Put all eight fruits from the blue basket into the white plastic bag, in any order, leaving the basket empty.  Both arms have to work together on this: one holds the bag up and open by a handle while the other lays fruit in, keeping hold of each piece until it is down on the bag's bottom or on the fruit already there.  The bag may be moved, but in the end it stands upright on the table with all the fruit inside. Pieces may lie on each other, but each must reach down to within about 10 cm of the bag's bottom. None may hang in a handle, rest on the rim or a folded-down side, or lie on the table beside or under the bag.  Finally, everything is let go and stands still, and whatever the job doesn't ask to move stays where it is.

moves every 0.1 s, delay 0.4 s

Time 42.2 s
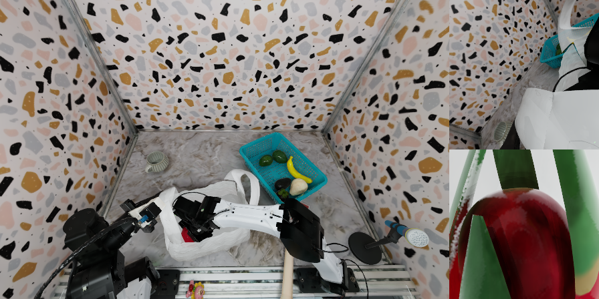C550 R474690303468595496572522434071 L461624314554516582562559448007

R502502500500500499520
R500500500500500500520
R502486500499500501514
R501470501
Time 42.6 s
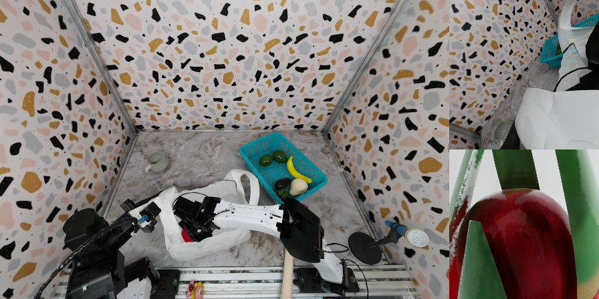C550 R474690303467594496572522434071 L460624314554517583562558448007

R502448502498501506500 L500499500502501503494
R502426503497502509500 L500499500502501503494
R501408503497502514500 L500499500502501503494
R500419504498502513500 L501498500502501503494
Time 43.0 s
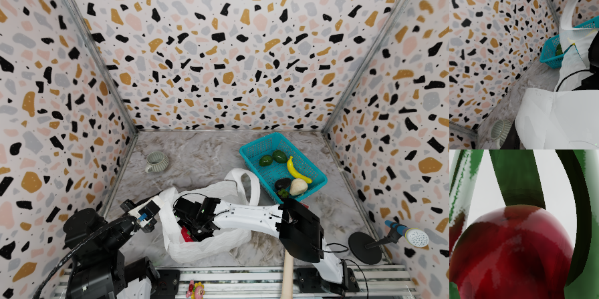C550 R475691302469595496572521434089 L460624314553517583564555447007

R502421504498502513500 L501498500
R505425502498502511500 L500498501
R505418502498502512500
R505429501499502511500
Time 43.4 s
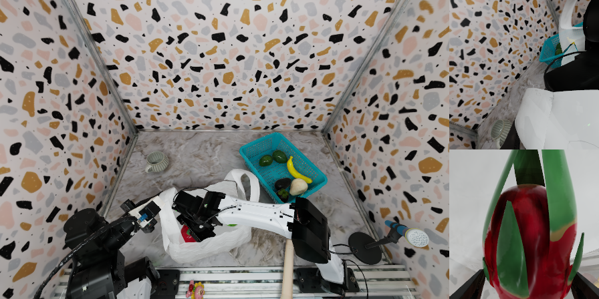C550 R475675303461592496570526434089 L460624314554518583563556447007

R507423501502502512500
R509421500504502512500
R510412502508503513500
R509427501507503511500
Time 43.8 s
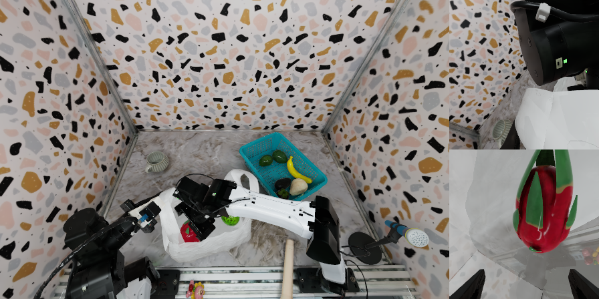C550 R474659305454589496567532433089 L460624314554518583563557447007

R512425501510503511500
R514424504515504511500
R515415505520505513500
R515430502517504511500
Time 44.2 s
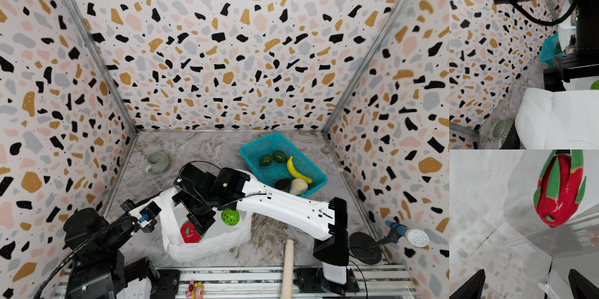C550 R475642305446584501563541435089 L460624314553517583562558448007

R518434506518506512500
R518436511520507513500
R521436521524508514500
R524436528527508515500
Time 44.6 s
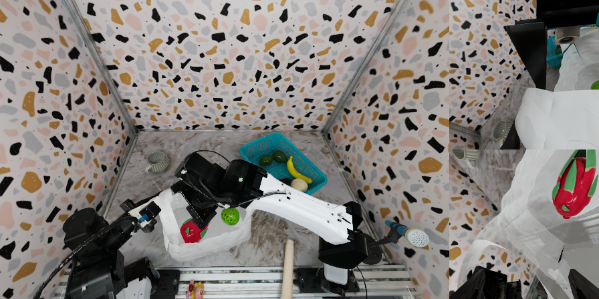C550 R476627307441579515558555440089 L460624314553517583562558448007

R527443536527507512500
R526448541527505508500
R524453541524504506500
R526459542523502502500
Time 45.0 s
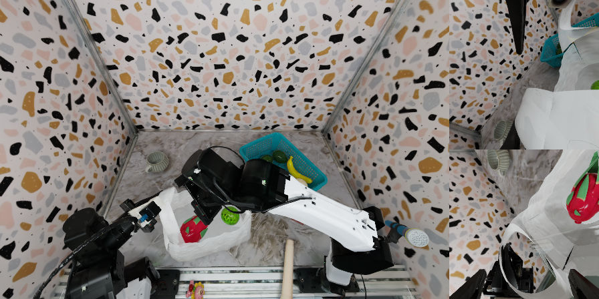C550 R481616310437571531552568448089 L460624314553517583562558448007

R528463540522500499500
R528463538521499498500
R529465538520498495500
R530467537519497493500
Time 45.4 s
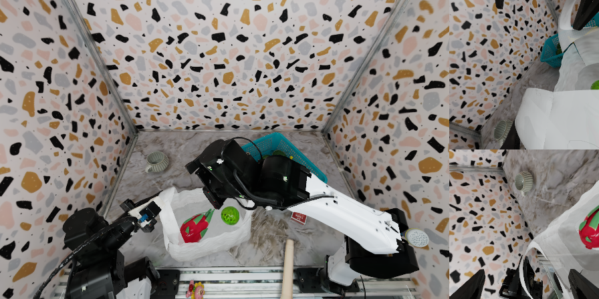C550 R487610321438563547551577462089 L460624314553517583562558448007

R527468533518497494500
R528472533517496491500
R527478533516494488500
R524480529514495490500
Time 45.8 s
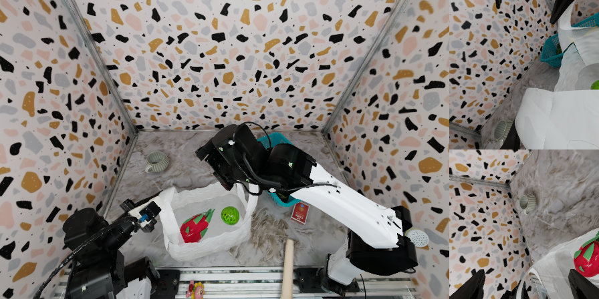C550 R494608334444561556559577475089 L460624314553517583562558448007

R523487530513493488500
R523494529511491485500
R518493524509492487500
R519496524508491486500
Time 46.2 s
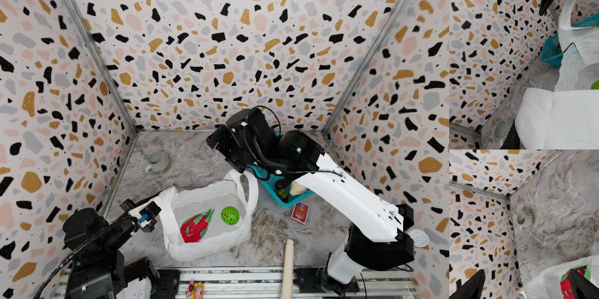C550 R503605346450560562569571486089 L460624315553517583562558448007

R520499523508489485500
R517496518507490489500
R518501520506489488500
R517506519505487486500
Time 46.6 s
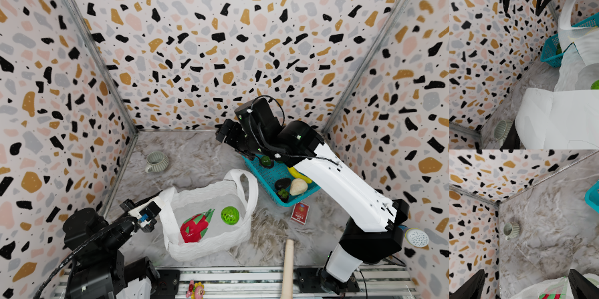C550 R509609355457564564581559495089 L460624315553517583562558448007

R513505515504488489500
R515511516503487487500
R516515515502485485500
R513511511501488489500
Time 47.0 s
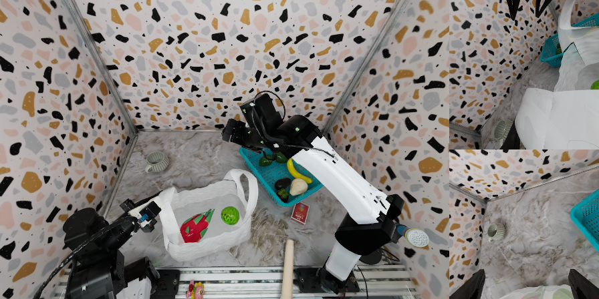C550 R515614362462568563589545505089 L460624315553517583562558448007

R515517512500487487500
R516521511499485486500
R513514509500487489500
R516518510499486488500
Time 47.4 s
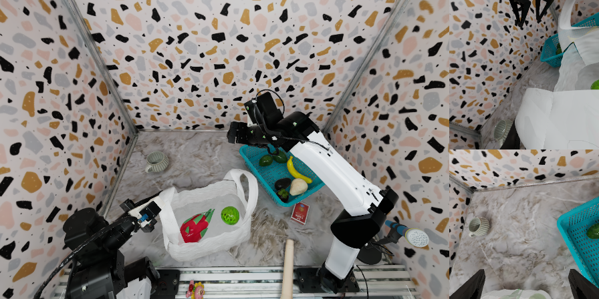C550 R520621368467573559594530515089 L460624315553517583562558448007

R517520510499484487500
R514514507499487490500
R517518508498485489500
R519520508498483488500
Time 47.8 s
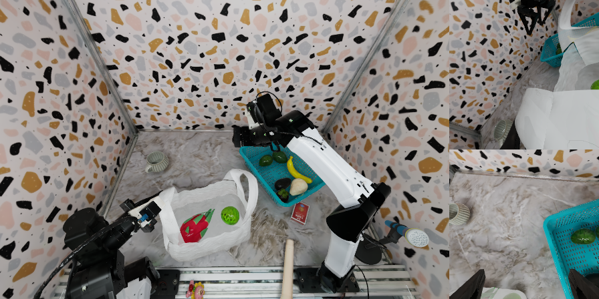C550 R524629372471579554595517526089 L460624315553517583562558448007

R516513506499486491500
R520516507498485489500
R522517508499483488500
R529520510499481485500
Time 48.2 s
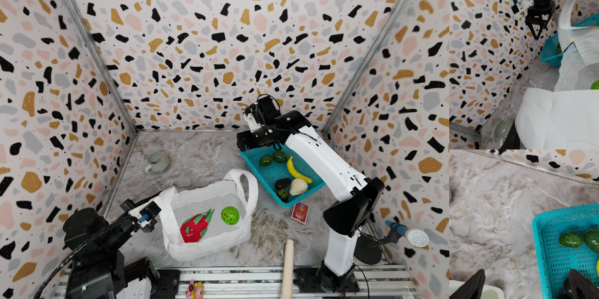C550 R530637375475584548592504539089 L460624315553517583562558448007

R534522511498480483500
R535520511499478483500
R536518510499478483500
R526510506500483488500
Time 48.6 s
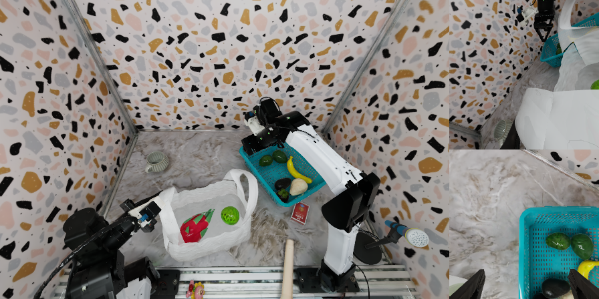C550 R538645378482588543585492552089 L460624315553517583562558448007

R528508508500484488500
R531510510500483487500
R527508509500486489500
R532512510500487488500
